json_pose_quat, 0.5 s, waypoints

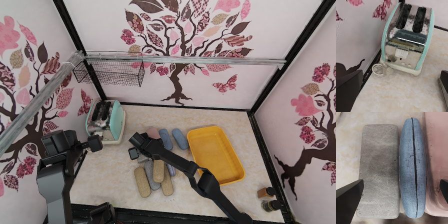R 343 175 89, 49 25 -83, 43 -90 -2, 86. L 242 411 316, 73 31 -61, 39 -92 0, 86. Camera -43 18 885, 64 4 -77, 6 -100 0
{"right": {"position": [0.343, 0.175, 0.089], "rotation": [0.072, -0.934, -0.209, -0.279], "gripper": 0.086}, "left": {"position": [0.242, 0.411, 0.316], "rotation": [0.090, -0.879, -0.180, -0.433], "gripper": 0.086}}

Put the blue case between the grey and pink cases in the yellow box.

{"right": {"position": [0.343, 0.185, 0.069], "rotation": [0.073, -0.934, -0.208, -0.281]}, "left": {"position": [0.242, 0.411, 0.317], "rotation": [0.090, -0.878, -0.182, -0.433]}}
